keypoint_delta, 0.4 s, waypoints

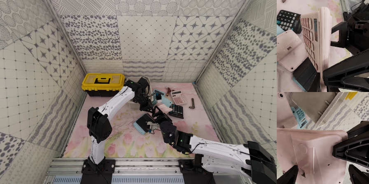R 142 585 318, -9 20 98, -63 -77 11, 91. L 93 593 327, 64 73 -26, -9 -27 -96, 13. Camera 799, 0 77 63, 100 0 0

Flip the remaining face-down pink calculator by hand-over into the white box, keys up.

R528508459467541477486520498 L495498501498508514495501490
